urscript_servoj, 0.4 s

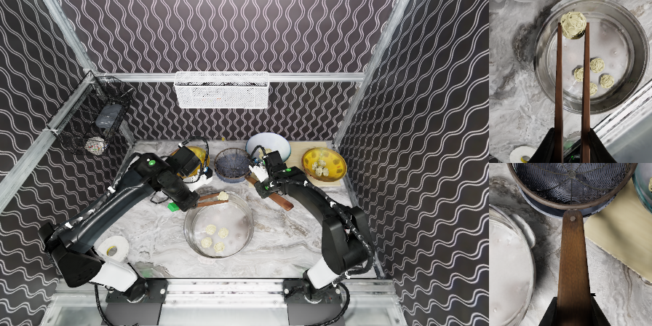R joints 23 91 68 -38 -7 -13, 351 -135 139, 39 30 -87, 60 -80 0, 27. L joints -40 87 93 -83 2 5, 228 111 242, 15 -16 -98, -71 -70 0, 32. Camera -124 -68 892, 63 0 -78, 0 -100 0
servoj([0.4002, 1.5871, 1.1809, -0.6716, -0.1161, -0.2241]) # right
rq_move(181) # right
servoj([-0.6912, 1.5164, 1.6202, -1.4475, 0.0267, 0.0953]) # left
rq_move(169) # left

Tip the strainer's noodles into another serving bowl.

servoj([0.4010, 1.5897, 1.1885, -0.6855, -0.1144, -0.2237]) # right
rq_move(255) # right
rq_move(181) # left
